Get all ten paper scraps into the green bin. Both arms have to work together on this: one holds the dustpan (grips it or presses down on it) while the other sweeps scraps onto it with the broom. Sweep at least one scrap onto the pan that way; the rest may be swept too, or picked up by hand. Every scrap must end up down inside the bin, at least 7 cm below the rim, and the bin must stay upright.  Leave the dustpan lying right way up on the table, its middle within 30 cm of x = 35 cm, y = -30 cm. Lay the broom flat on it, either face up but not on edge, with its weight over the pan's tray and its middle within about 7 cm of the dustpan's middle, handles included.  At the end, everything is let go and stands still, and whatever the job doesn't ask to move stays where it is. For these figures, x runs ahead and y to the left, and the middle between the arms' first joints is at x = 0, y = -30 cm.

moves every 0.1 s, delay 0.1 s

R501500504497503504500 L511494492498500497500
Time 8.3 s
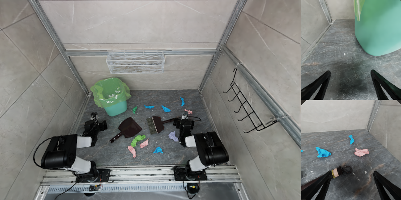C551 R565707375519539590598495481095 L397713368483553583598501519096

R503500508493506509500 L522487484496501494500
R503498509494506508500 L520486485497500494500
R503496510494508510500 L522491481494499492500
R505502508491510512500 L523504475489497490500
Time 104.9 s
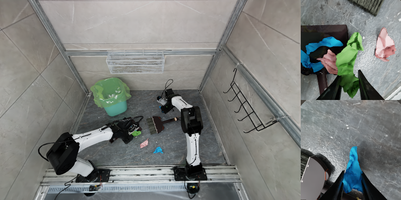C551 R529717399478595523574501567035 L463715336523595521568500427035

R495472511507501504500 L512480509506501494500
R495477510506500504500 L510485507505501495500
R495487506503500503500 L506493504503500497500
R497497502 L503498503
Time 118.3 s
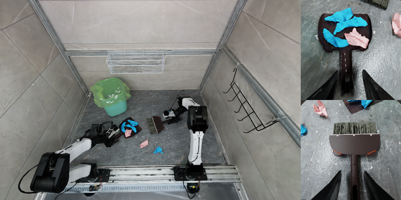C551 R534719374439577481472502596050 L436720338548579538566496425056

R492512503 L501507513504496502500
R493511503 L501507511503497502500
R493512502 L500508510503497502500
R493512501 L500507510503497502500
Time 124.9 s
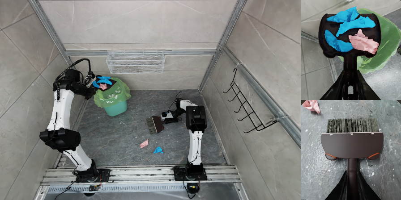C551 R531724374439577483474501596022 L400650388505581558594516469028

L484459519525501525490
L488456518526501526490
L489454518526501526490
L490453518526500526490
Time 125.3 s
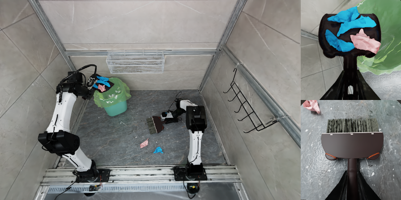C551 R531724374439577483474501596022 L396650389488577563585540467028

L491452517527500526490
L493452516527500525490
L496450514528500525490
L499448513528499525490
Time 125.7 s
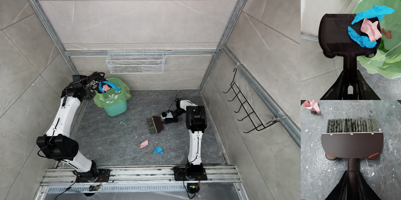C551 R531724374439577483474501596022 L394650390470565570568566468028

L501447512528499524490
L503448510529499524490
L503449508529499523490
L504449505529499523490
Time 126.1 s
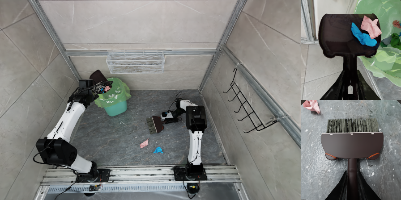C551 R531724374439577483474501596022 L396649391459552575549582470028

L505446505530499521490
L504445504529498515490
L504445502528498513490
L505446500527499511490
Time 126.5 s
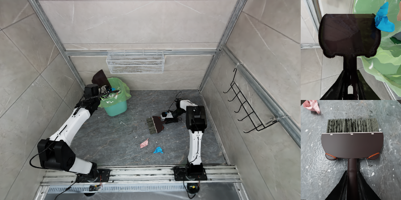C551 R531724374439577483474501596022 L398648392450533580525594477028

L507450497527499512490
L506452497525500507490
L503452498523500503490
L501452498522500498490
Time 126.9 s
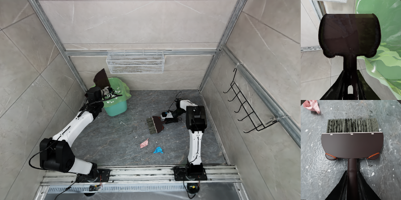C551 R531724374439577483474501596022 L399648393447523582512597481028

L501455497520500496490
L501460496519500495490
L502461496518501495490
L502464497517501495490
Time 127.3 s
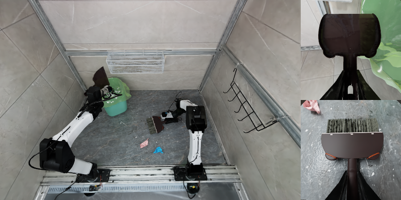C551 R531724374439577483474501596022 L399643392446517583510599487028

L502472498514501496490
L502482501510501496490
L502491503507501497490
L502496503504501498490
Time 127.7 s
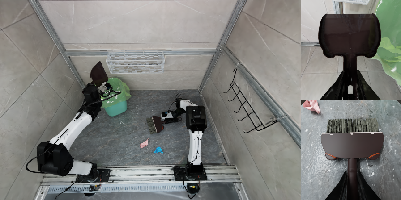C551 R531724374439577483474501596022 L399636391447510584512599496028

L502499502
L502502502
L501504502
L501504502
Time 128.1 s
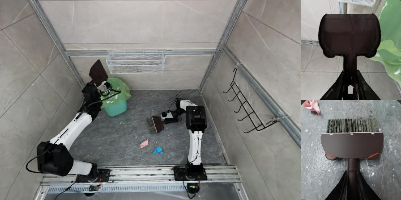C551 R531724374439577483474501596022 L399635392447507584514599500028

L501503501
L500503501
L500503501
L500503501
L500503501
L500503501
R501494499 L491497504496505495490
R501486499 L482490508494511490490
R502482496500501498490 L480484506491516486490
R503477494501501497490 L482479503491519483490
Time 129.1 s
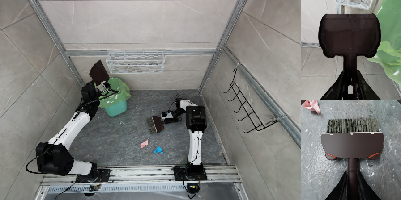C551 R531724374439577483474501596022 L396635393453513587519598496028

R507470487501502496490 L497487497489522482490
R510463481502503495490 L507497492486525482490
R513460478502504495490 L514504486484525483490
R513459478503504496490 L518505481483524483490
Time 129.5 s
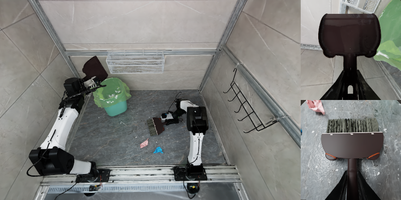C551 R532721369443580482474503597022 L390628393471526592533593485028

R512462480503504497490 L523508475483524483490
R511466480503504498490 L525510471483524484490
R511469480503504497490 L527516467482523485490
R511469481503505497490 L529516463481523485490
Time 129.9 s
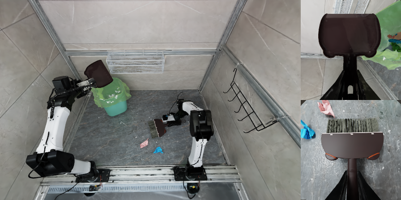C551 R535715362448584485476503597022 L394630387495541591542584464028

R512469482503506496490 L532516459481523487490
R512470482503506495490 L532516457482523488490
R512471481503507494490 L533521456482523490490
R512473479503507494490 L532523455482522490490
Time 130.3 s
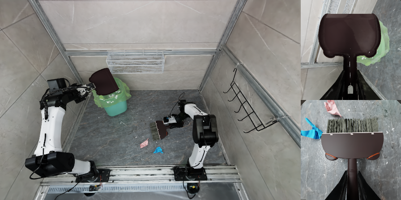C551 R538710355454588489481502598022 L403637377521557579543568440028

R512473479503507494490 L532522455483521491490
R512474479502507493490 L531521456484521492490
R512475479502507493490 L530523456484520493490
R511476478502507492490 L529526456484519493490
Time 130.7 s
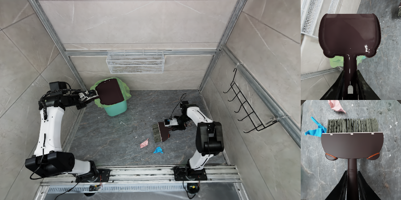C551 R542706350461592493486501599022 L409643369536565567536556425028

R511478476501506492490 L528531457483519493490
R511478476501506492490 L528535458483518493490
R512479476501506493490 L527536459484518494490
R512480476501506493490 L526536461484517494490
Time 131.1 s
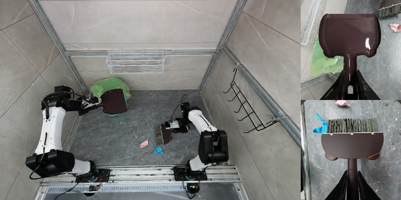C551 R545703343470595496491501600022 L415653360547572551527543414028

R512480475501506493490 L526535463485516495490
R512481475501506493490 L524534465486516495490
R512482474501506492490 L522535467487515495490
R512483474501506492490 L520536468487514495490
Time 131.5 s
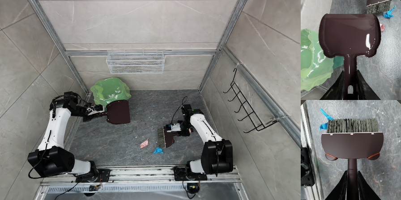C551 R549699336479598499497501600022 L421667352554578532515529406028

R512484474500506492490 L519537470488512495490
R512484474500506492490 L518538473489512495490
R512486473500507492490 L516538477490511495490
R512486472500507492490 L515538479490510496490
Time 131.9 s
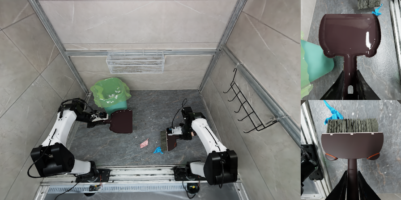C551 R552697330487599500501500600022 L424679346557579520507520402028

R513488472500507491490 L514539480490510496490
R513489472499507491490 L513539479491509497490
R512493476499507491490 L512539479491509497490
R511495479499506492490 L511540479491508498490
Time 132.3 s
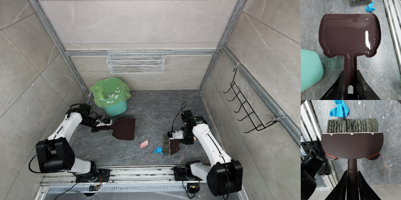C551 R555696322497600500507500600022 L428692343559580511500513401028

R509497484500505494490 L510540479491508498490
R507497488500505495490 L510541478491508499490
R505497492501504497490 L509540479492507499490
R504497494501504498490 L508537480493507499490
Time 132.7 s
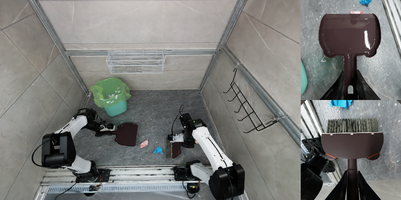C551 R557697318505600498511501599022 L431706339560580503494508400028

R503496495501503499490 L505527483494506499490
R502496497 L504522485494505499490
R501496498502501500490 L504519486494505499490
R501497498 L504519483492505499490
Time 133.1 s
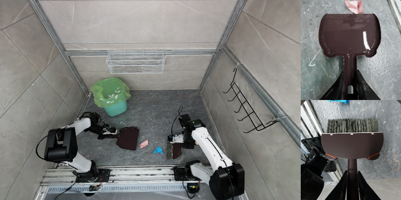C551 R558698317508600497513502599022 L432715338560580500491506401028

R500496499 L504517482491505499490
R500497499502501500490 L503513482492505499490
R500497499 L503509482492504498490
R501498499 L503508481492504498490
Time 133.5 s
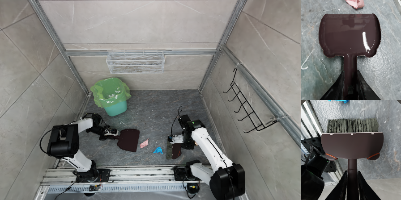C551 R558699317508600498514501599022 L432720338559581498489505401028

R501500499 L502509481492503498490
R501501499 L502511481493503499490
R501502499 L501511482493503500490
L500509483494503500490
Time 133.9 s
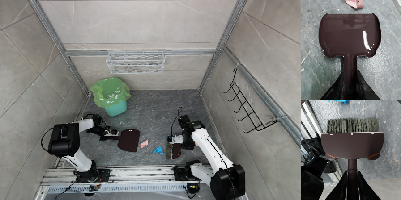C551 R557699317508600498514500599022 L433722338561579497489504401028

L498508484494504501490
L498507483493504502490
R501500498 L497506484493504502490
R501500498 L497506484494504502490
